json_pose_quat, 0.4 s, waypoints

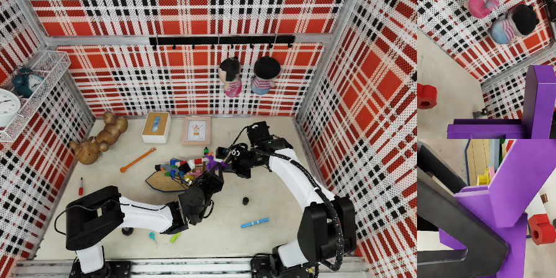R 299 -127 195, 17 68 -71, 98 -6 18, 16. L 291 -90 208, 92 -39 -2, -19 -51 84, 40. Camera -133 -64 879, 64 0 -77, -1 -100 -1
{"right": {"position": [0.299, -0.127, 0.195], "rotation": [0.190, -0.652, -0.658, -0.326], "gripper": 0.016}, "left": {"position": [0.291, -0.090, 0.208], "rotation": [0.447, 0.684, 0.210, 0.536], "gripper": 0.040}}

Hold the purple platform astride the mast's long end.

{"right": {"position": [0.299, -0.128, 0.195], "rotation": [0.189, -0.654, -0.657, -0.323], "gripper": 0.036}, "left": {"position": [0.291, -0.089, 0.208], "rotation": [0.446, 0.686, 0.212, 0.534], "gripper": 0.000}}
